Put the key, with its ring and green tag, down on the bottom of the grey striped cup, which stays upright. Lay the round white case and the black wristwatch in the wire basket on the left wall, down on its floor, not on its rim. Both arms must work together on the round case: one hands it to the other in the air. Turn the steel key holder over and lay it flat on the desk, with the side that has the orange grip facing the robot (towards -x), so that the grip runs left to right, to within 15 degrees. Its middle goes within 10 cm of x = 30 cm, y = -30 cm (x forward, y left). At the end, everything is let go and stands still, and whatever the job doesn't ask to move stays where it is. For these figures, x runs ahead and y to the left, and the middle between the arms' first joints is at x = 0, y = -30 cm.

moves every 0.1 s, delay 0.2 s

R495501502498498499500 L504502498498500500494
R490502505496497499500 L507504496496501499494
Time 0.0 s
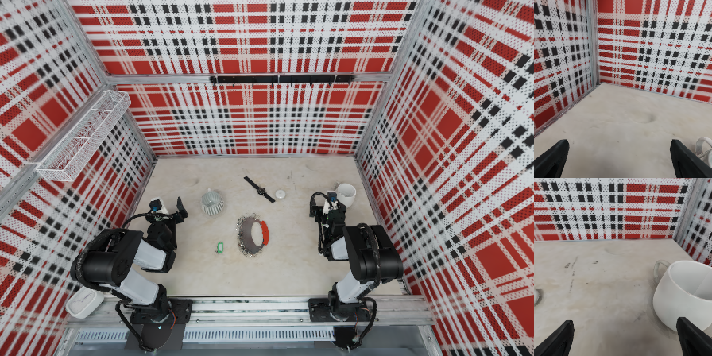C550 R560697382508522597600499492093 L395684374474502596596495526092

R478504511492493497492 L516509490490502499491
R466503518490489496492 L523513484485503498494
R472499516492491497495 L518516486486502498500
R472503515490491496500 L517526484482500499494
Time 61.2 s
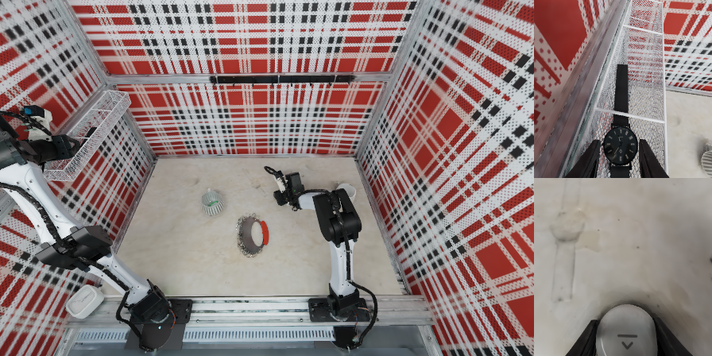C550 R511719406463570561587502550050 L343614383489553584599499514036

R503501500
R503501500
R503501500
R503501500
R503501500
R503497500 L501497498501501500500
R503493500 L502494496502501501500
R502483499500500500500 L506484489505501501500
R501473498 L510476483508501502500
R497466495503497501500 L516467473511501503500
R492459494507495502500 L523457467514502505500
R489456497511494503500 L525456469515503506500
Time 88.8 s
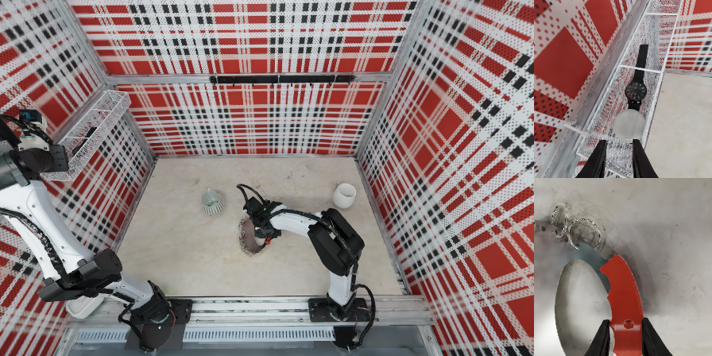C550 R497715351497597523600503502029 L352602360459550576591528531024

R484468505494504515490 L536501501512516503506
R483468504494504516490 L537499505514518505506
R483468504493505516490 L540509506512519506500
R485472504496504513490 L529501506510515506500
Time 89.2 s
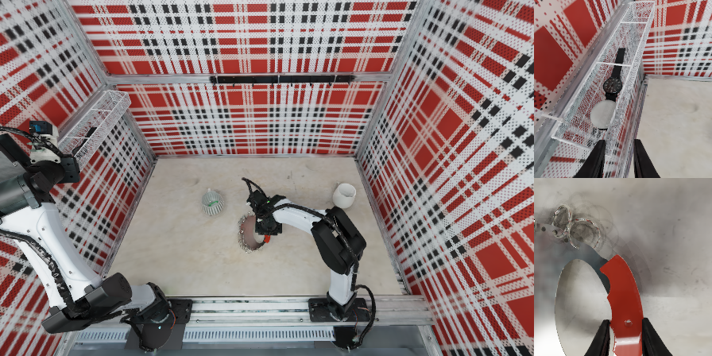C550 R496712351489598514599512497029 L362608357469545584595524522029

R485472503496504513490 L529499506510515507500
R485473502495504514490 L530501506511516508500
R485471504493504515490 L538514504509519507500
R486473506496504513490 L529505502508515507500
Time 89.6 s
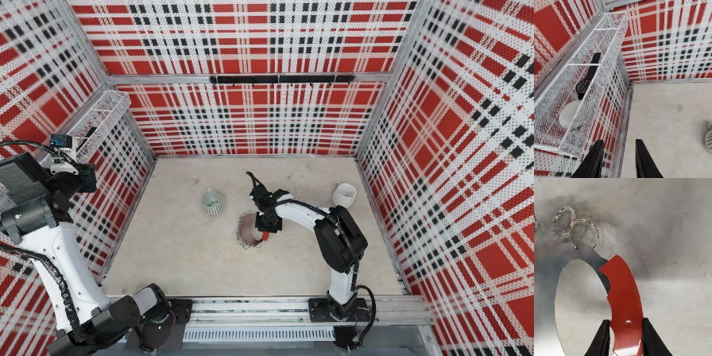C550 R494708351480598506597520491029 L373616358482538591596525509029

R485473505495503513490 L530502502509515508505
R484476502494503513490 L532505503510516508505
R484474503492504514490 L539515502509519507500
R486478504494503512490 L529507501508515506500
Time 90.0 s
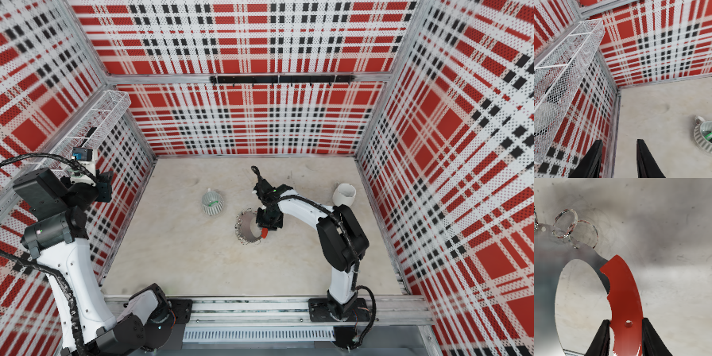C550 R493705351473596501595527486029 L382620357491533594596528499034

R486479503493503512490 L529504501509515507500
R486479501492503513490 L532506501510516507500
R485477502491504514490 L539516501509518507500
R486478503494503512490 L530508500508514506500
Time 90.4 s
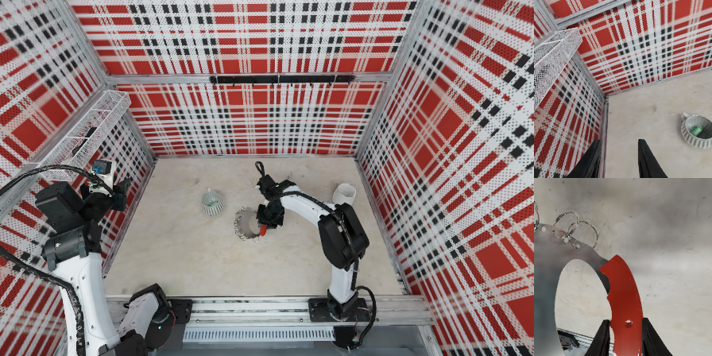C550 R492702351465594494592533480029 L391627357503528596594531487034

R485477503493503513490 L529505500509514507506
R484477502492503513490 L531505499510515507506
R484475502491504515490 L538516499509518507500
R486478502494503512490 L529510499507514506500
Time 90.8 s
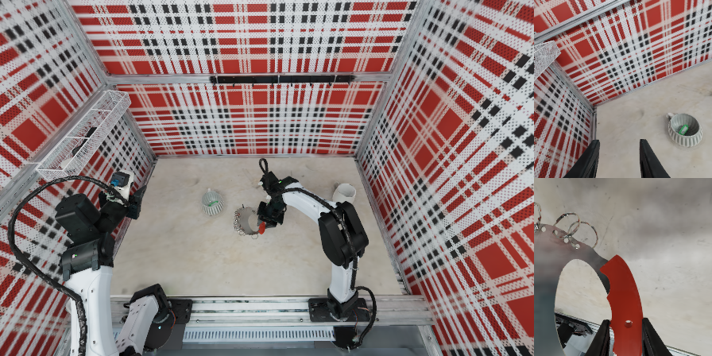C550 R490700352457590489588539474029 L401633356516522596590537477040

R486477501493503513490 L528507499509513506500
R485475502492503514490 L531507499510514506500
R485473503491504515490 L538515497510517506500
R486476503493503513490 L527509498508512505500
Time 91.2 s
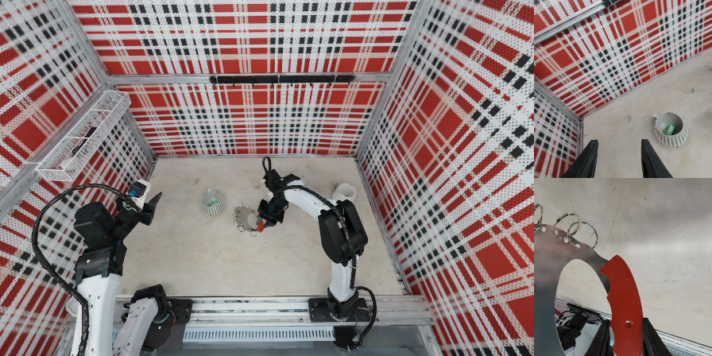C550 R489697351450585484584543468029 L411640355529519594585541465040

R486475501493502513490 L526507498509512506505
R485475501492502514490 L530507498510513506505
R485473502491503515490 L537515497510516506500
R487475502493503513490 L526509498509512505500
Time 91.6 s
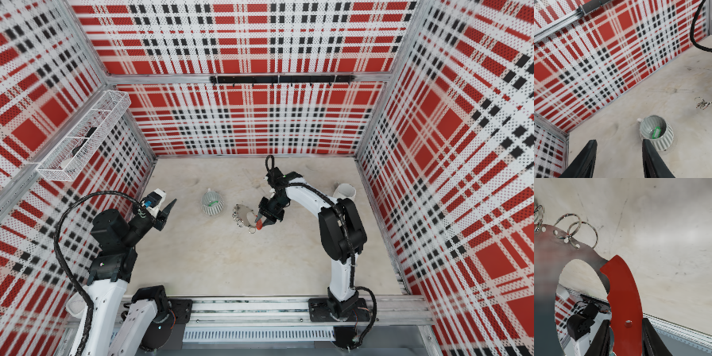C550 R487695352443580479580547461029 L421647354541517590578545456044

R487474501492503514490 L524507499510511505500
R486473501491503514490 L528506498512512505500
R486472502490503516490 L536515497511515505500
R487474502493503514490 L526510498509511505500
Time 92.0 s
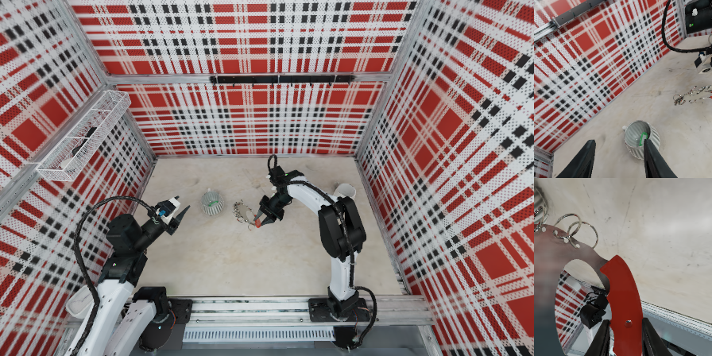C550 R486692352436573475574549455029 L430653353553514584569550448044

R487473501492503514490 L524509500509510505505
R486472501491503515490 L527507499511512504505
R486471501490503516490 L534515498511515505500
R488474502492502514490 L526511499509511504500
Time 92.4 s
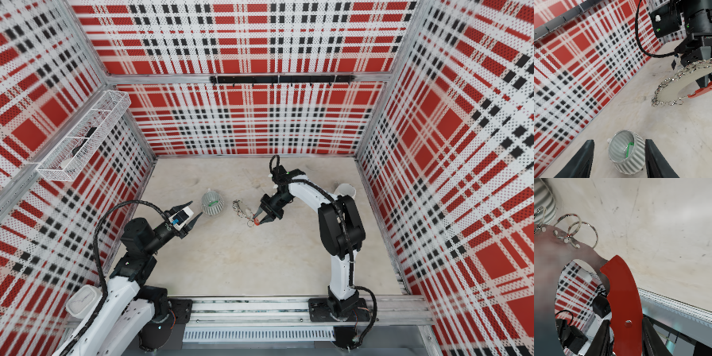C550 R485689352430566472568551448029 L440660352563513576560555442049

R488472502492503514490 L527507498511512503500
R488470502491503515490 L530505497513513503500
R487469502490504516490 L536511495513516503500
R489472503492503514490 L528506496511513502500
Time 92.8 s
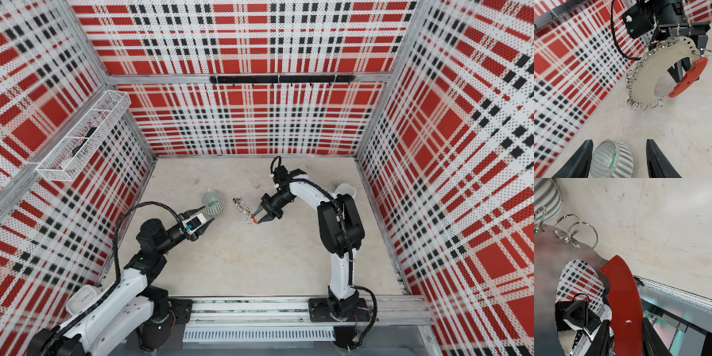C550 R484687352424558469563551441029 L449668352572513568550559436049

R488472503492503515490 L526502498512512501500
R488472502492503516490 L526496498513511500500
R488473502491503516490 L529498499512511501500
R490475502492502514490 L524499499510509501500
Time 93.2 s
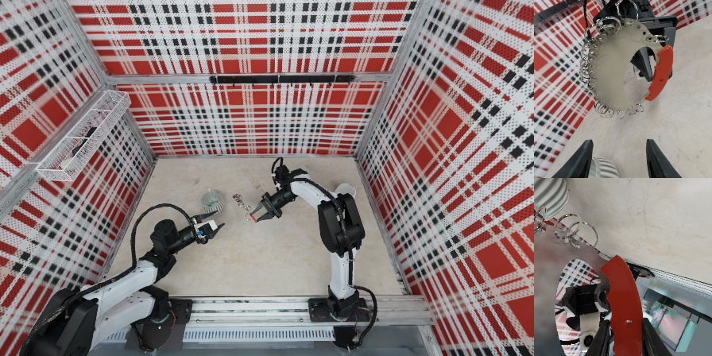C550 R482683352419549468556551435029 L458675352579514560540562432049

R491476501492502514490 L519492502510507500500
R492477501492502513490 L517489504510505499500
R492478501493502513490 L516488506508504499500
R493478501494501512490 L515488506508503498500
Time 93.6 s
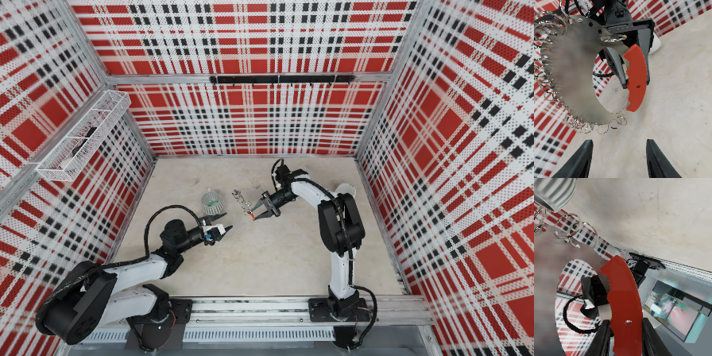C550 R481681353415541468550551430029 L464680351583515554534565431049

R493478500495501512490 L513487508507502498500
R494478501496501511490 L511489507506501499500
R494479500495501511490 L510489508506501499500
R494476501496501511490 L510489508505500499500
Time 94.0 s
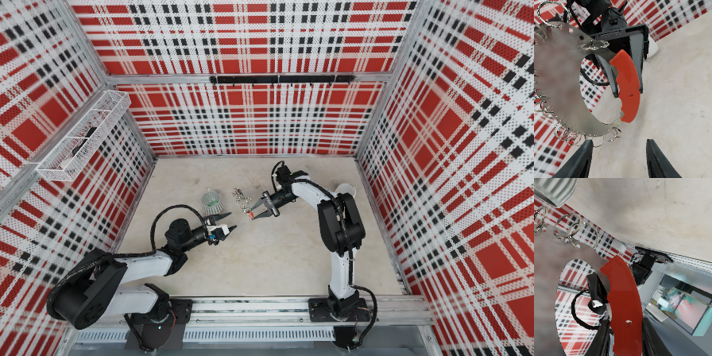C550 R480680353412535468546548426029 L468679352584513552532566432049

R495476500497500511490 L509492508504500500500
R495476500499500510490 L507492507504500500500
R496477500500499509490 L505492506504500500500
R497478500500499508490 L504494505503500500500
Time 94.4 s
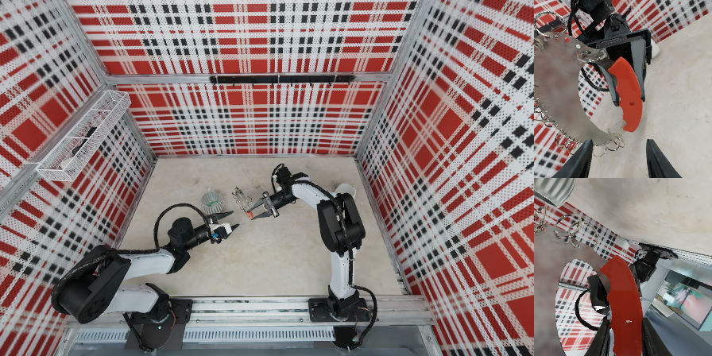C550 R479680353411532468544547423029 L469678353584512552532567433049

R497477499500499508490 L504493504503500500500
R496477500501499509490 L504493504503501500500
R497479500501499508490 L504493504503501500500
R497482501502499506490 L503495503
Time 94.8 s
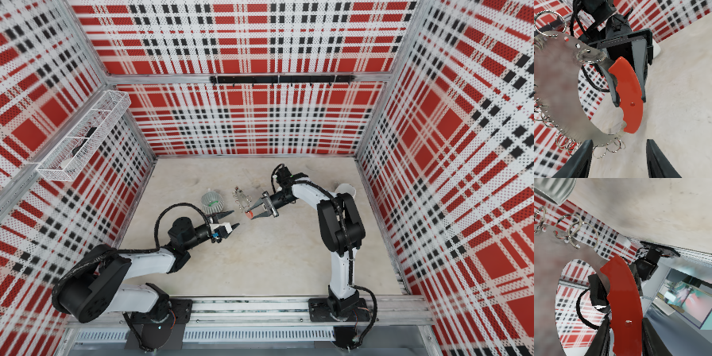C550 R479679353410529467543546423029 L470678353584511553532567434049

R498485501502500504490 L502499501
R499489501502500502490
R500494499
hold
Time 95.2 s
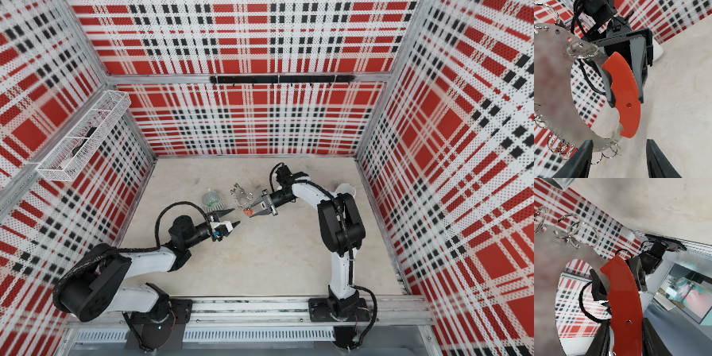C550 R478674353409525467541549423029 L470677354584511553532569435049

hold
R500502500
hold
R500502500
R500502500
hold
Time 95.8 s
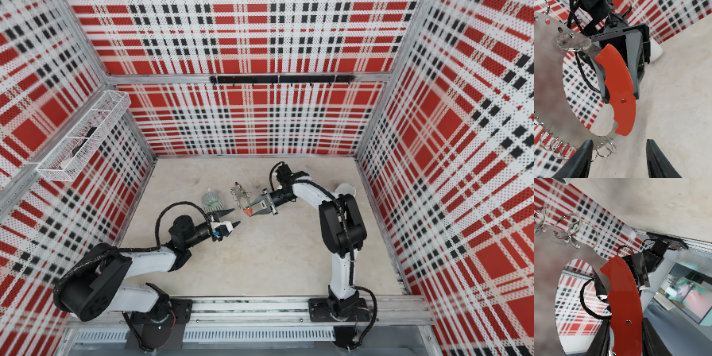C550 R478674353409524467541549423029 L470677354585511552532569435049

hold
hold
hold
hold
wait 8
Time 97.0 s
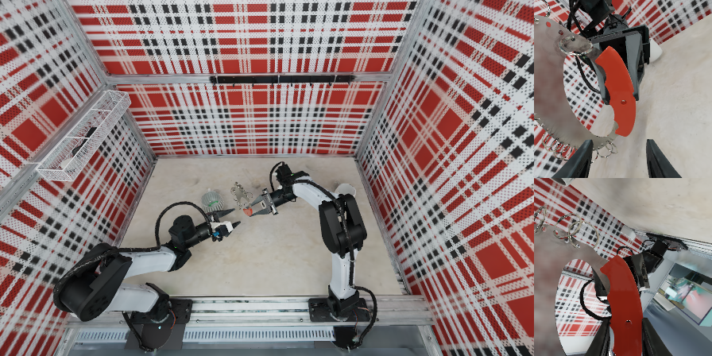C550 R478674353409525467541549423029 L471677354585511552531569434049

hold
L503500501
L506500501499499499500
L513500503498499498500
L516499506496498497500
L511498507497497498500
L508498509497496498500
L507499509497496498500
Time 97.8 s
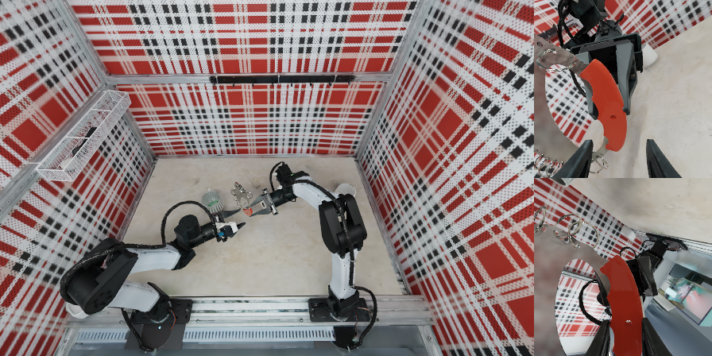C550 R478674353409525467541549423029 L477677354587511549530567432049

L509501509497497499500
L505501507497497499500
L504500507498497499500
L503502507498497499500
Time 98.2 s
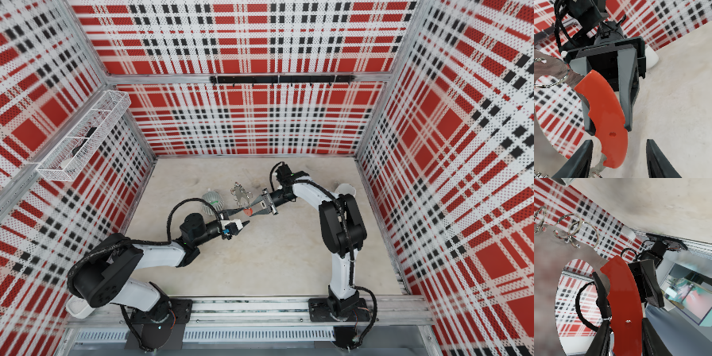C550 R478674353409525467541549423029 L480677355586510549531566432049

L505502508498497499500
L503501507499497499500
L503500506
L502500506
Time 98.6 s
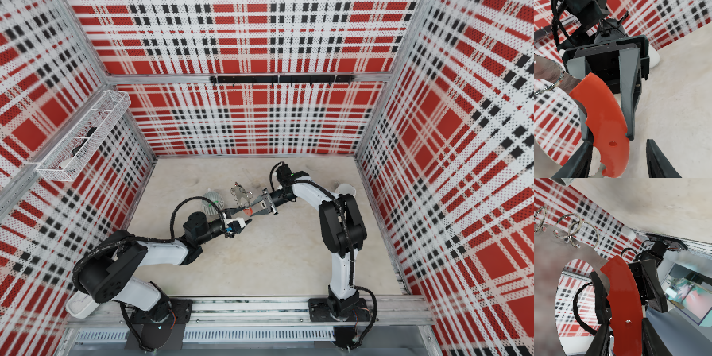C550 R478674353409525467541549423029 L482677357586511550532565431049

L501500505
L500500504
L498500503
L498500502
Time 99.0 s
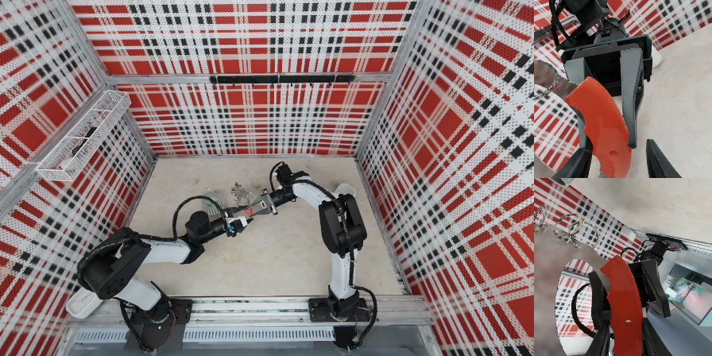C550 R478674353409525467541549423029 L483677358586510551532566432049

L498501502
L498501503
L498501502
L499501501
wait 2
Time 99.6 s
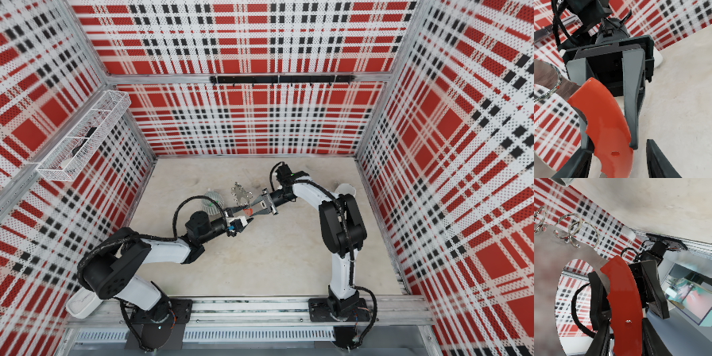C550 R478674353409525467541549423029 L482677358585510552534565432049

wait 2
L498501500
L497502501
L497502501500500501460
L497502501500500501460
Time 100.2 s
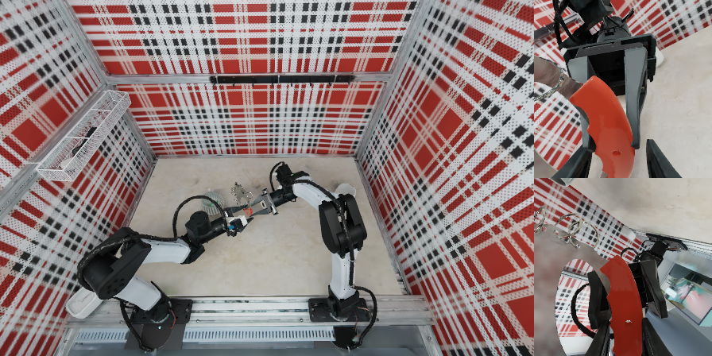C550 R478674353409525467541549423029 L482677358585510552534565432049

L499503499499501501463
L499503499499501501463
L499503499499501501463
L499503499
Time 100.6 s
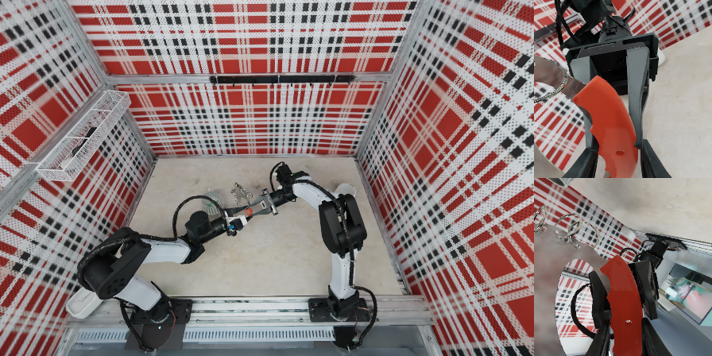C550 R478674353409525467541549423028 L482677358585510552535565432038

L499503499
L499503499
L499503499
L499503499
L499503499
L499503499
L500503499
L500503499
L500503499
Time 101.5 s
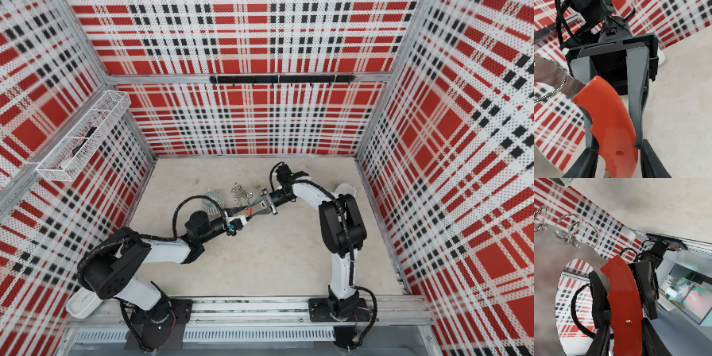C550 R478674353409525467541549423028 L482677359585510552534565432038

L500503499
L500503499
L500503499
L500503499
L500503499
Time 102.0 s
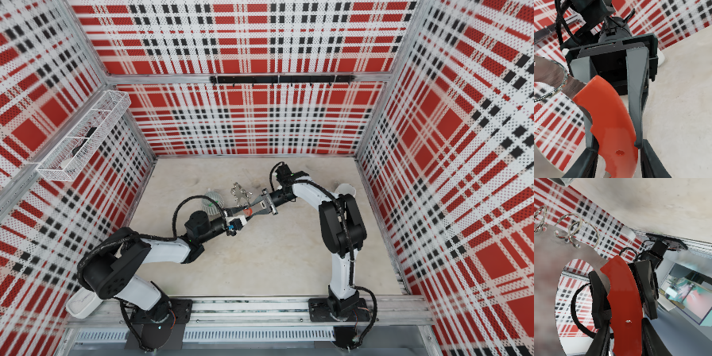C550 R478674353409525467541549423028 L482677358585510552534565432038

L500503499
L500503499
L500503499
L500503499
L500503499
L500503499
L500503499
L500503499
L500503499
L500503500
L500503499
L500503499
L500503500
L500502500
L500502500
L500502500499500500514
L500502500499500500509
L500502500500500500508
L501491502504499498500
L501488503505499497500
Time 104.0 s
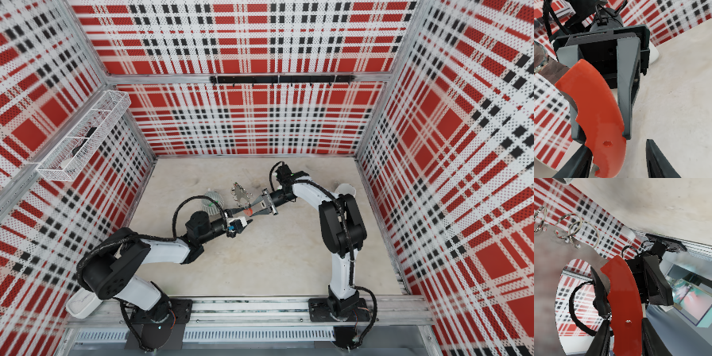C550 R478674353409526467541551425029 L482680357585515550531563429047

L501488503505499497500
L501488503505499497500
L500489504505499497500
L498490505505499497500
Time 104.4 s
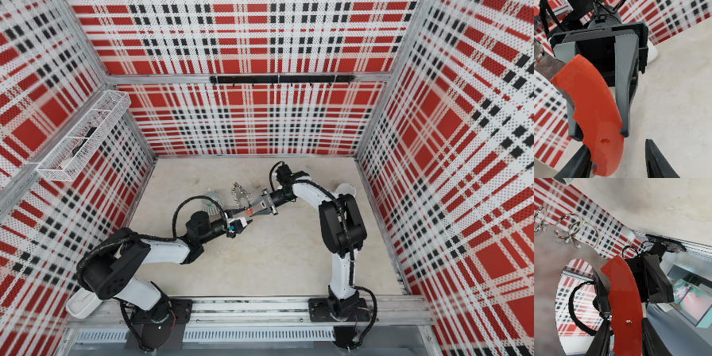C550 R478674353409526467541551424029 L482680357585515550531563429047

L497492505504499497500
L496494505504499498500
L497493505504499498500
L497492504504499498500
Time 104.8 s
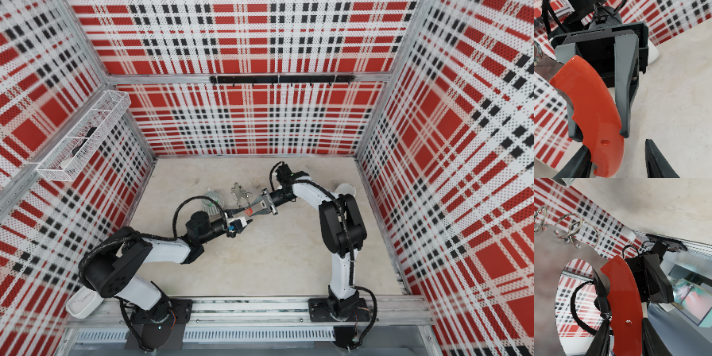C550 R478674353409525468541550424029 L481681358585514551532563429047

L498491503504499498460
L498491503504499498460
L500496500502501499473
L500497500502500499474
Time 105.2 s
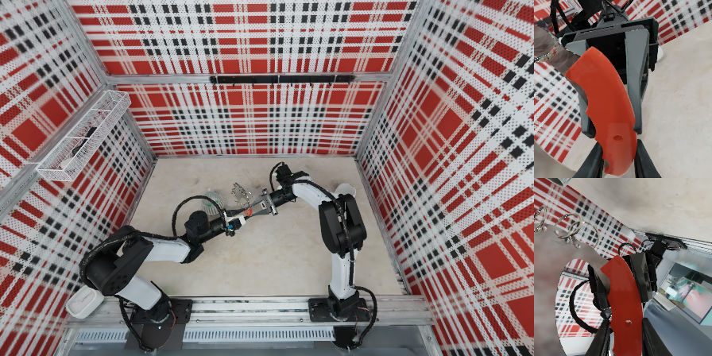C550 R478674353409525467541548423029 L480680359584512552534564431027

L501496499502501499474
L501497499
L500497500
L501497499
L501496499
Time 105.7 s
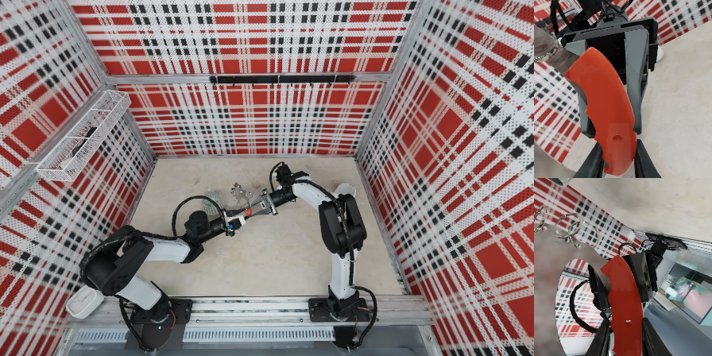C550 R478674353409526467541548423029 L480680359585512552534564431027

L501496499
L501497499
L501497499
L501497499
L501497499
L501497499
L501497499
L501497499
L501497499
L501497499
L501497499
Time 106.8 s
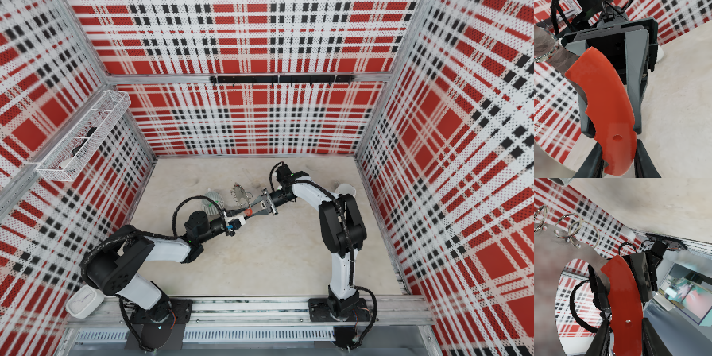C550 R478674353409525467541549423029 L480679359585511552534565431027

L501497499
L500497499
L500498499
L500498500
L500498500
L500498500
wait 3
R500501500500500500522
R500501500500500500522
R501501500500500500520
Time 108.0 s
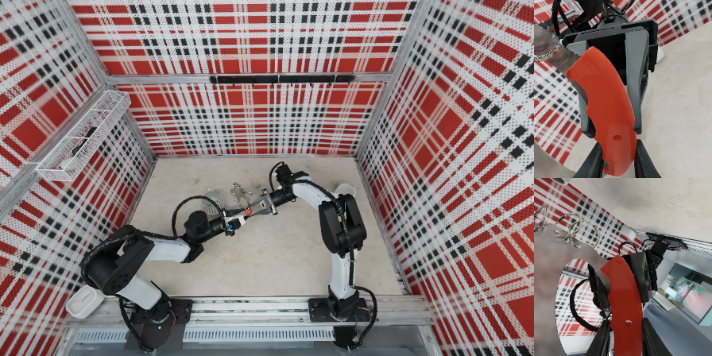C550 R478674353409525467541549423030 L480679359585511552534565431027

R500504497 L497502504499496501490
R499504496498500497500 L496503506499495501490
R499504496498500497500 L496503507499494501490
R506504500498500497500 L495503506499495501490
